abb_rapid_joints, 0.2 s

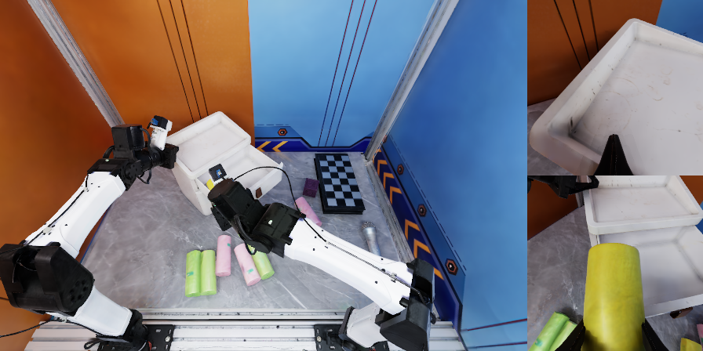R joints 59 89 87 -34 23 12, 286 40 292, 72 42 -55, 54 -84 7, 41. L joints -3 96 88 -23 14 10, 495 233 282, 83 -28 -48, -33 -94 -2, 0. Camera -58 -63 795, 65 0 -76, 0 -100 -1
T_ROB_R: MoveAbsJ [59.4,89.4,87.3,-34.4,23.4,11.7], vmax, fine, tool0;
T_ROB_R: g_MoveTo 41.2;
T_ROB_L: MoveAbsJ [-3.4,95.8,88.1,-23.0,13.7,9.7], vmax, fine, tool0;
T_ROB_L: g_MoveTo 0.0;

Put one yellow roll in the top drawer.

T_ROB_R: MoveAbsJ [47.2,104.7,108.4,-43.9,0.2,0.2], vmax, fine, tool0;
T_ROB_R: g_MoveTo 0.0;
T_ROB_L: MoveAbsJ [-3.2,96.5,88.2,-26.3,13.2,9.7], vmax, fine, tool0;
T_ROB_L: g_MoveTo 0.4;
